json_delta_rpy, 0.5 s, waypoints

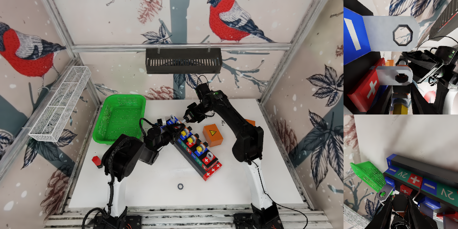R 474 -20 143, 14 55 -82, -68 -55 -48, 26. L 421 10 139, 60 -80 -2, 1 -1 100, 32. Camera -111 72 887, 64 -1 -77, -2 -100 0

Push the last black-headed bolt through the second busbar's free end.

{"right": {"position": {"x": -4.5, "y": 10.7, "z": 0.5}, "rotation": {"roll": 1.7, "pitch": 0.8, "yaw": 0.9}, "grip": 0.00}, "left": {"position": {"x": 0.2, "y": 0.2, "z": -1.8}, "rotation": {"roll": 0.3, "pitch": 0.3, "yaw": 0.1}, "grip": 0.24}}
